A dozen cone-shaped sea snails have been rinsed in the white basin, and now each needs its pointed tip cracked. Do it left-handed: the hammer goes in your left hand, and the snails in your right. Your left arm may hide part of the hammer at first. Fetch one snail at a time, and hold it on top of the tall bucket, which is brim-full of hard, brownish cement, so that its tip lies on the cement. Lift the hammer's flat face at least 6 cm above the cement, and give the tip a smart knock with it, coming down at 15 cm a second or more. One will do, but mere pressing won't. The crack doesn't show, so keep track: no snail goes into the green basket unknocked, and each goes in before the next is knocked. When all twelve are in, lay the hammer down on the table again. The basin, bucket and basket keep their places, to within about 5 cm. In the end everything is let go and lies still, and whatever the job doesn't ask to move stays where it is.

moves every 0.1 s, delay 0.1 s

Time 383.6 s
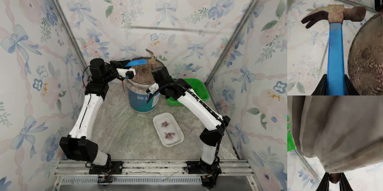C551 R531623387511542590434435538016 L482599389569501573518597482025

R500486499503500503490 L497501499
R501487499503500503490 L498501499
R500487498504500503490
R500487498504500503490 L501499498
R500488498504500503490 L501499498
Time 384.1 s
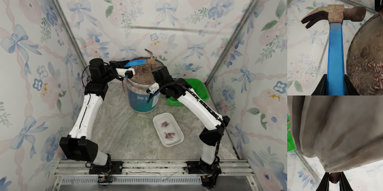C551 R531623387510543590434436538016 L481600389569502573519596480025

R500488499504500503490 L501499498
R501488499504500503490 L501499498
R501489499504500503490 L501499498
R501489499503501504490 L500499498
R501489499503501503490 L501499498
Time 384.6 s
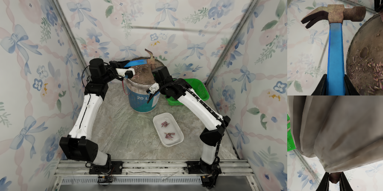C551 R531623387510542590433436537016 L481600389569502573519596479025

R502489499503501503490 L501499498
R502489499503501503490
R501489499503501503490
R501490499503501503490
R501491499502501503490
R501493500
R501496500
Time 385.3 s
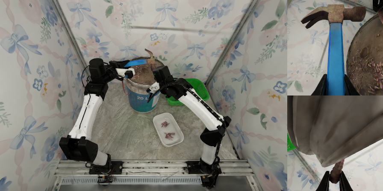C551 R531620387509540591435433536016 L481599388569502573519596480025

hold
R500505501 L500502501
R500505500 L500502502
R500505501 L499502502
R500505500 L499502502
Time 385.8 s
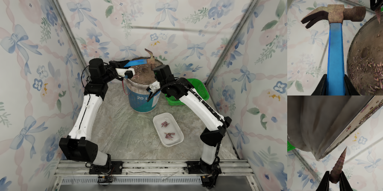C551 R531619387509540591436432536016 L481599388569501573519596480025

R500505500 L500502501
R500505500 L501502501
R499505501 L500502501
R499504501 L500502501
R499504501 L500502501
R499503501 L500502501
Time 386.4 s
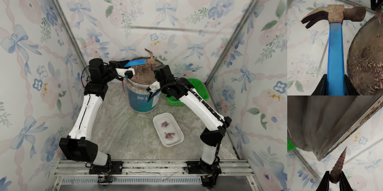C551 R531620387509540591436432536016 L481599388569502573519596480025

R499503501 L500502501
R499503501
R499503501
R499503501
R499503501
R499503501
R499502501
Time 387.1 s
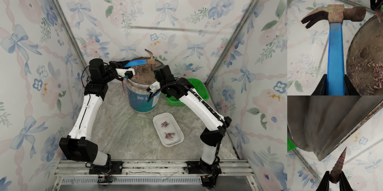C551 R531620387509541591436433537016 L481600388569502573519596480025

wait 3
R502496497
R504491494
R517488487500500501490
R530485481499501503490
R542489478498503507490
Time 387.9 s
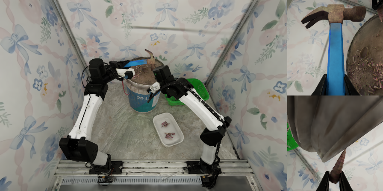C551 R532621386510542590434435538016 L481600388569502573519596480025

R549488477497505512490
R550496481496507515490
R544507486495508516490
R539518489494508516490
R534524493493509516490
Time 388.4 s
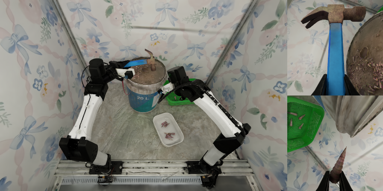C551 R552624380516550585447431550016 L481600388569502573519596480025

R532523496494509517490
R530520499496510518490
R528521501497510518490
R524520505498511519490
R520521509499511520490
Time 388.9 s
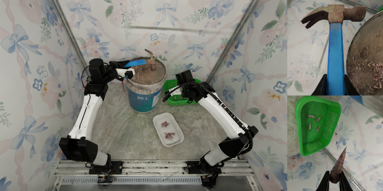C551 R566637381521560577464432564016 L481600388569502573519596480025

R518521512499512520490
R516523514499512520490
R514525517498512519490
R511531521497511519490
R509536523497511518490
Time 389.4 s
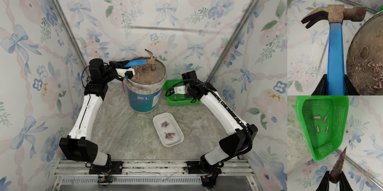C551 R576650387523569568492431572016 L481600388569502573519596480025

R508536523497511519490
R506533524497511519490
R505531526498511519490
R504531527498512519490
R503528529499512519490
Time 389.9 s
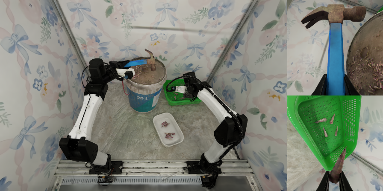C551 R582668395522579557516439578016 L481600388569502573519596480025

R502524530499512519490
R501520531500511519490
R500520531500511519490
R499522531500511519490
R499523530499511518490
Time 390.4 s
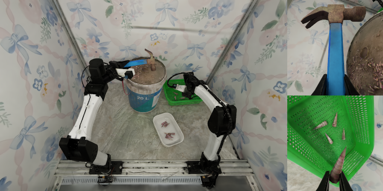C551 R586681404518585550536447577016 L481600388569502573519596480025

R498525530498512518490
R498526530498512518490
R498526527497512518490
R498529523495512518490
R497531522494512518490
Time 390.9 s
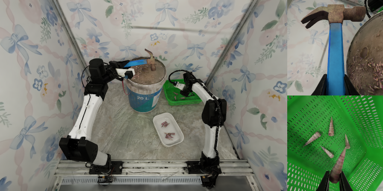C551 R588695416511589544556458571016 L481600388569502573519596480025

R496530520494511518490
R495520511495508514490
R495517506496505511490
R494514504498503508490
R495514507499502507490
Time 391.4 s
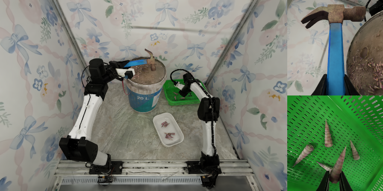C551 R589707422504593538570471566016 L481600388569502573519596480025

R495515508500501506490
R496512510501501506490
R497507510502501505490
R497503510502501505490
R497501511502501505490
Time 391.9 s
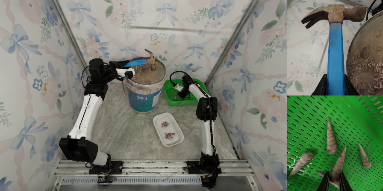C551 R588714423502594535572474565016 L481600388569502573519596480025

R497499509502500505490
R497501507502500504490
R497503505502500504490
R497504504501500504490
R496504502500500504490
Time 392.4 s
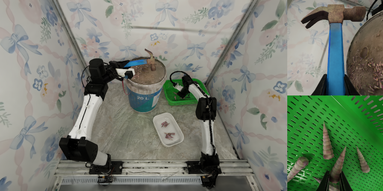C551 R588715425502593537572473564016 L481600388569502573519596480025

R497505500500499504490
R497504500500499504490
R497503500500499504490
R497501501500499504490
R497500501
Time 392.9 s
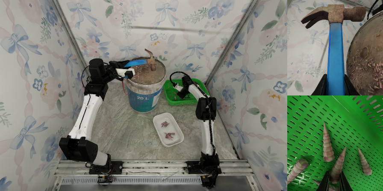C551 R588716425500593537573474564016 L481600388569502573519596480025

R498500501
hold
R499500501500500500515
R500500501500500500515
R500500501500500499513
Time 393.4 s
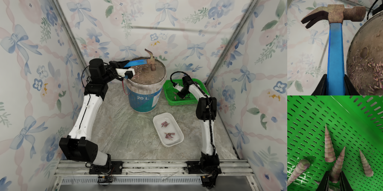C551 R587716425498593537573476564029 L481600388569502573519596480025

hold
R500497501
R500497501
R500488499500501500500
R500479497
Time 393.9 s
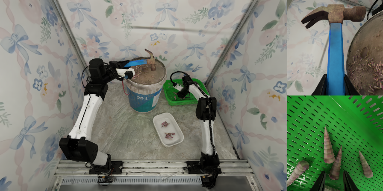C551 R587716426498593537573476564029 L481600388569502573519596480025

R499467491497509503500
R497458484495517506500
R495454477494523508500
R492454470492526509500
R489453463492527509500
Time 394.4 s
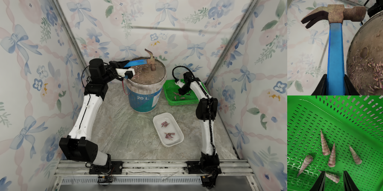C551 R587706424498594534585484551029 L481600388569502573519596480025

R485445462494528509500
R483441459495529509500
R483442457495529508500
R483449454495529508500
R483455452494529507500
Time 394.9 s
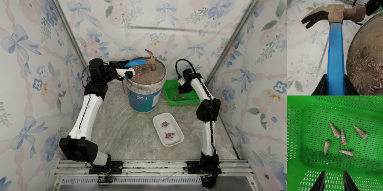C551 R580690412497596527598497521029 L481600388569502573519596480025

R484462450494528506500
R484468449494527506500
R485475448493526505500
R485477448494526504500
R485480449495526504500
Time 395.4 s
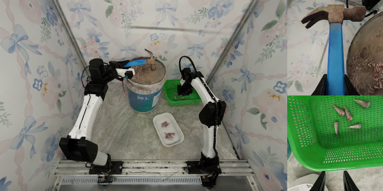C551 R573681396497598520599506490029 L481600388569502573519596480025

R485483448495525503500
R486486449496525503500
R486490450496525502500
R487494450496524501500
R488497452497524501500
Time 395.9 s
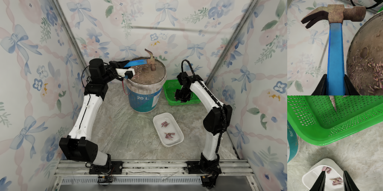C551 R566679379497599513593508465029 L481600388569502573519596480025

R489500453498524500500
R490501454498524500500
R490504456499523499500
R491506457499523499500
R492509457500522499500
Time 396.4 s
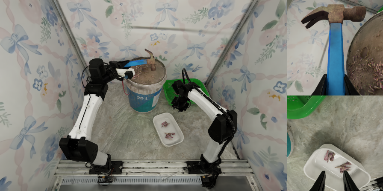C551 R559682360499600506580504440029 L481600388569502573519596480025

R493511458500522498500
R494512459500522498500
R494513460500522497500
R496515462501521497500
R499515467501519496500
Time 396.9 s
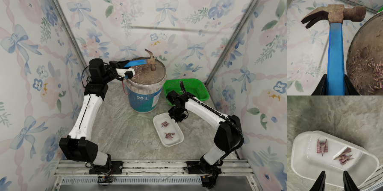C551 R553689344501600502564501423029 L481600388569502573519596480025

R501513472502516497500
R502509478503514497500
R503507481503511497500
R505503486503508497500
R507504488502507497500
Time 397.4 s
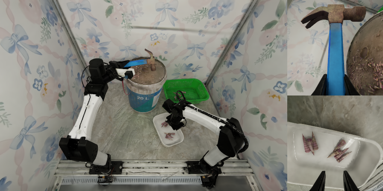C551 R551695336502600500552499415029 L481600388569502573519596480025

R508504489502506496500
R508504489502505496500
R508504489502504496500
R508504489502504496500
R509505488501504496500
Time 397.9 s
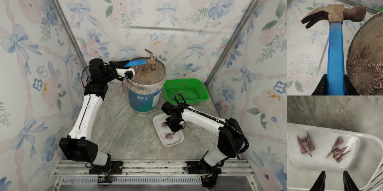C551 R550698334503600500545499411029 L481600388569502573519596480025

R509502490501503497500
R510500492502502497500
R509498493502501497500
R510497493502500497500
R510497493501499497500
